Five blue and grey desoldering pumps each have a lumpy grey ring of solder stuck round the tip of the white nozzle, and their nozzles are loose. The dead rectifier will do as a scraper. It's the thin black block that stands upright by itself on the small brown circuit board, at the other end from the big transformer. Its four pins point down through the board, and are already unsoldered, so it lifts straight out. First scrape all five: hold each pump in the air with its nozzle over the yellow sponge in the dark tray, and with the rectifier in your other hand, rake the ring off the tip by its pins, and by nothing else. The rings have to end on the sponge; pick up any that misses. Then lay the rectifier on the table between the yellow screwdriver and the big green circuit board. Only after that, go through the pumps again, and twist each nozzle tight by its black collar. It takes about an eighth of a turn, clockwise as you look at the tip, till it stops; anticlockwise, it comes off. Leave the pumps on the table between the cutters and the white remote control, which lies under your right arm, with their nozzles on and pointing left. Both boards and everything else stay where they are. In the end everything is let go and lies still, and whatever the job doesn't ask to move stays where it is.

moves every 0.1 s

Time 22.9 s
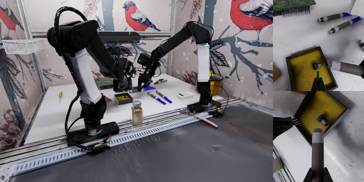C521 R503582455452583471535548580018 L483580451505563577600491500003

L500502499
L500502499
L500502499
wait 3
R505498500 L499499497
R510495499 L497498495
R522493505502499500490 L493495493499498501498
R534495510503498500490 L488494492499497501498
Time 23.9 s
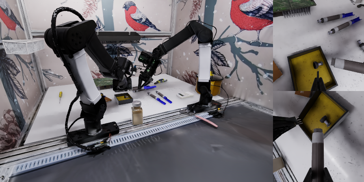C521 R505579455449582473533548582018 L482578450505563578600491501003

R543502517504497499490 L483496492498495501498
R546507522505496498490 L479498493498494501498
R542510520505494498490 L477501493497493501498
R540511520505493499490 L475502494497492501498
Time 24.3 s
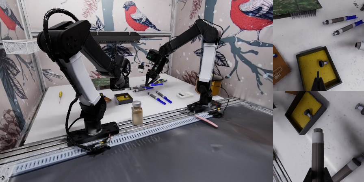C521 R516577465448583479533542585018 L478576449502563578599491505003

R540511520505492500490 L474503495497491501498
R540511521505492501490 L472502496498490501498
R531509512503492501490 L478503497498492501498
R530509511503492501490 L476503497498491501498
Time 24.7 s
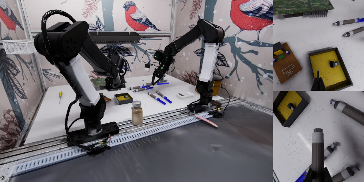C521 R527579474448584485531535588018 L471576448496563577599491513003

R532509513504492501490 L473503498498490500498
R537509517504492502490 L467503498499488500498
R529508510502493501490 L475502498499491500498
R527508508502492501490 L477502498499492500498
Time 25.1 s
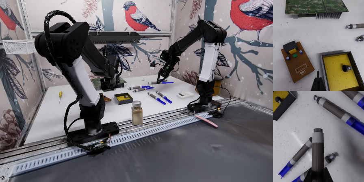C521 R536579483447584490528529592018 L463576448488563576597492523003

R528509510502491502490 L476501499499492500498
R533509516503492502490 L471501499499490500498
R526509512501494502490 L479502499499493500498
R523509511501493502490 L480502499499493500498
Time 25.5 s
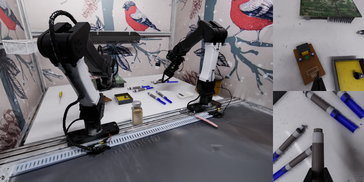C521 R545580489447584494525522594018 L455576448480563575594491532003

R524509514501492503490 L478502499499492500498
R530508520502492503490 L472502499499490500498
R525509516501494503490 L478502500499493500498
R523508513501493503490 L478502500499493500498
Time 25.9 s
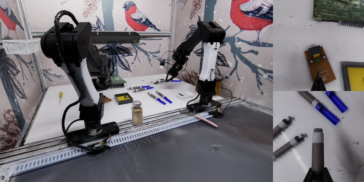C521 R554580498446584498521516596018 L448576448473563573591492541003

R524508513501492504490 L477502501499493500498
R529509519502492504490 L473501502499491500498
R522509513500494503490 L482500504500494500498
R521509511500493504490 L483497505501495500498
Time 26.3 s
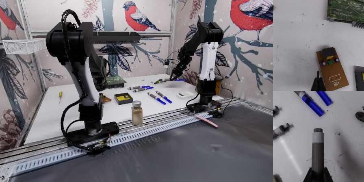C521 R563581506445584502518509598018 L441578446467565568587493549003

R522509511500493505490 L480494507502494500498
R527509517501493505490 L473493507502492500498
R524510512499495505490 L480493509502494500498
R522511511500494505490 L480491510503494500498
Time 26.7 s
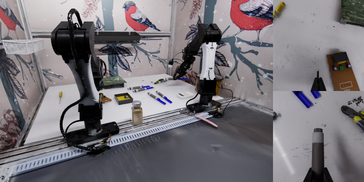C521 R572581514444583506514502599018 L434580446461566564582494556003

R522512511500494506490 L479489511504494500498
R522513512500494506490 L476490510504493500498
R522520511499495505490 L476490511504493500498
R515524505498495505490 L479490511503494500498
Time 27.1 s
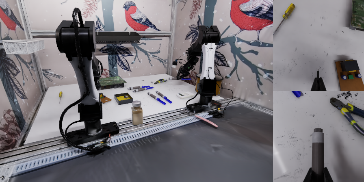C521 R580584522443582509510496599018 L427580446456566561577494563003

R509524501496496505490 L481490511503495500498
R505525497495497505490 L487490510504497500498
R502523497496498505490 L493491509503499500498
R500522495496499505490 L496492509503500500498
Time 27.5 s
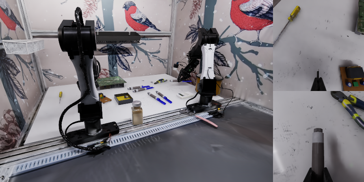C521 R582589523442581508507495600018 L424579446454566560575493566003

R499521495496499505490 L497492509
R499521493495500505490 L497492509
R498522490494500505490 L497492509
R498523489493500505490 L497493507
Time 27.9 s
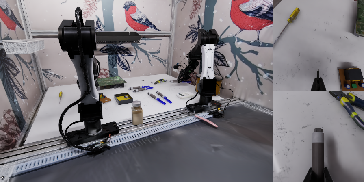C521 R583591525442581509506493600018 L424578448454565560575492566003

R498524487492501505490 L498496504
R498523486492501505490 L499498502
R497520485492501505490
R497517486492501505490
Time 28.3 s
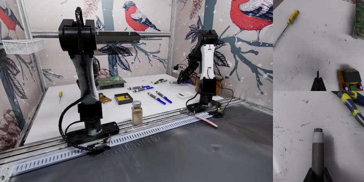C521 R583593525442581510506492600018 L423577448454564561575491565003

R497515486492501505490
R497515485491501505490
R497515485491501505490
R498514486492500504490
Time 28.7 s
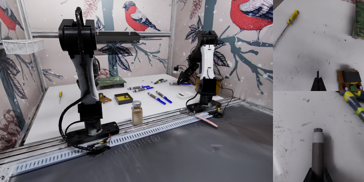C521 R583595524440580507507496600018 L423577449454564561575491565003

R498508489494500503490
R498502494497500501490
R499499497
R499499499
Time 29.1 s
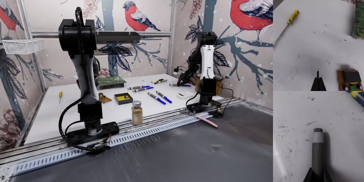C521 R582597522439579504507500600018 L423577449454564561575491565003

R500498499
hold
hold
hold
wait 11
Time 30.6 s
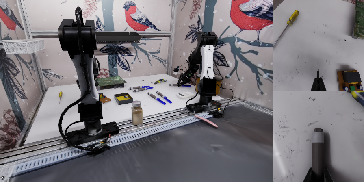C521 R582597521439579504507500600018 L423577449454564561575491565003

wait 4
R500502500
R500503500
R500503500
R501503501
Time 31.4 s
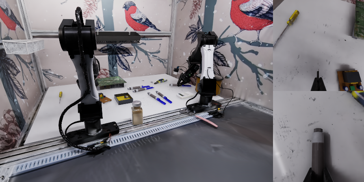C521 R582597521439579504507500600018 L423577449454564561575491565003

R501502502
R501502502
R500502502501500500517
R500502502501500500517
R500502502500500500515
R500502501
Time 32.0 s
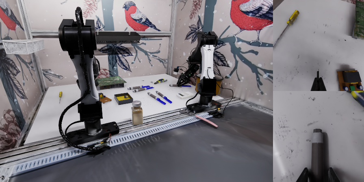C521 R582597521439579504507500600033 L423577449454564561575491565003

R500502501
R500502501
hold
R500492501
R500482501
R500469501
R501458501
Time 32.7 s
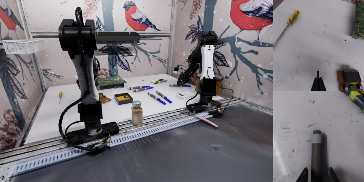C521 R582594522439579504507501600034 L423577449454564561575491565003

R492463495501499499500
R484474488501498497500
R473487479499497495500
R463495472498497494500
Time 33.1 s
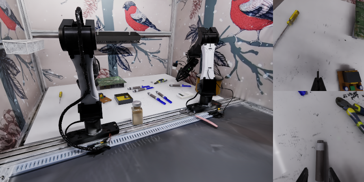C521 R577586519441581503504499600034 L423577449454564561575491565003

R467497477499498493500
R469495481501499493500
R470495484502500492500
R466496481502499492500
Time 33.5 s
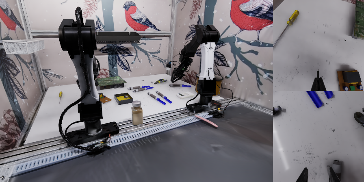C521 R566585511447585500498499600034 L423577449454564561575491565003

R474497486502500493500
R474497487502501493500
R473497486502501493500
R468497482502500492500
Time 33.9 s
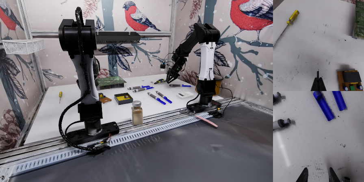C521 R555585504453588498494499600034 L423577449454564561575491565003

R475496487502500494500
R477496488502501494500
R475497486502502493500
R469497482503501492500
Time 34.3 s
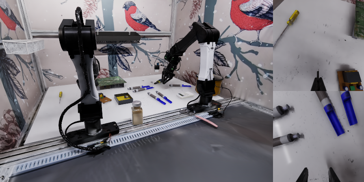C521 R546584499459591497490499600034 L423577449454564561575491565003

R475496485502500495500
R477496487503501495500
R475496488503502494500
R467495484503500493500
